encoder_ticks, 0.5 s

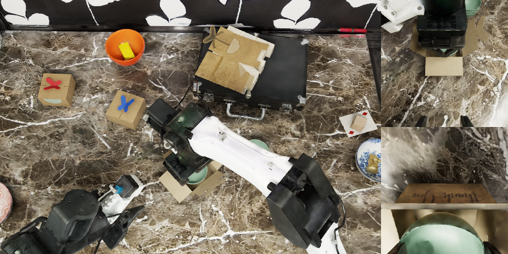R joints 49 125 105 -71 0 7, 277 10 63, -1 -2 -100, 66 -76 1, 67. L joints -43 37 31 -35 4 4, 168 131 156, 50 -57 -65, -75 -66 0, 29. Camera -1 -3 939, 40 2 -92, 1 -100 -2
2600,3474,3248,1239,2051,2130,67,1558,2466,2404,1650,2091,2094,29

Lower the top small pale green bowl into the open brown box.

2600,3474,3248,1239,2051,2127,82,1558,2466,2404,1650,2091,2094,30
